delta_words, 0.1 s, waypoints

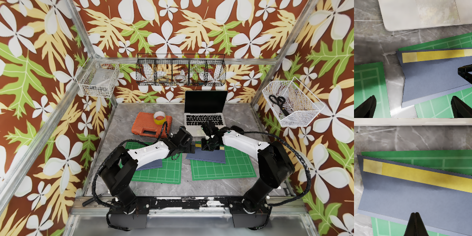R 184 814 419, -12 97 22, 99 12 4, 0. L 62 787 413, 41 80 44, 91 -34 -22, 94. Camera 878, 0 78 63, 100 -1 0

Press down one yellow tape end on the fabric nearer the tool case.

R left 80 up 18 near 13 tipaway 5 ccw 5 tipleft 7 L left 76 up 18 near 12 tipnear 5 ccw 2 tipleft 4 open 1
